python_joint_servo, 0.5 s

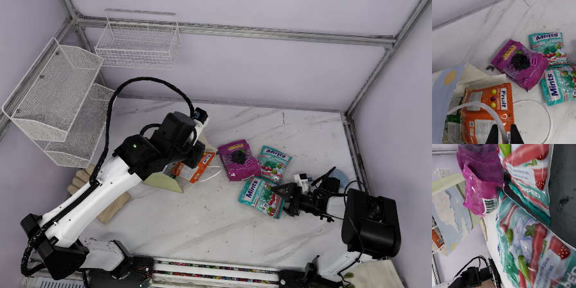R joints -13 99 29 0 -68 24, 279 -201 46, 33 88 -34, -16 -31 -94, 81. L joints -39 80 88 -55 -6 -7, 302 81 304, 59 -35 -73, -50 -87 1, 8. Camera -100 6 942, 55 3 -84, 8 -100 2
right.servo_j([-0.227, 1.734, 0.514, 0.007, -1.186, 0.414])
right.gripper.move(0.081)
left.servo_j([-0.685, 1.399, 1.543, -0.956, -0.113, -0.124])
left.gripper.move(0.008)

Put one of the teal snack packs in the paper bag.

right.servo_j([-0.192, 1.708, 0.508, 0.078, -1.133, 0.499])
right.gripper.move(0.071)
left.gripper.move(0.003)
